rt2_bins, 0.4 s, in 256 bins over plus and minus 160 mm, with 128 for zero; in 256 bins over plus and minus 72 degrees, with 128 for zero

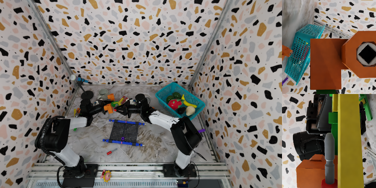R 309 93 236, 10 98 -18, -39 -13 -91, 14. L 407 148 173, 59 -80 -13, 41 15 90, 16. Camera -114 -55 889, 64 -1 -76, 0 -100 1

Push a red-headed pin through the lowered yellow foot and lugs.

0 127 128 128 128 128 128 255 128 128 128 128 128 128 255
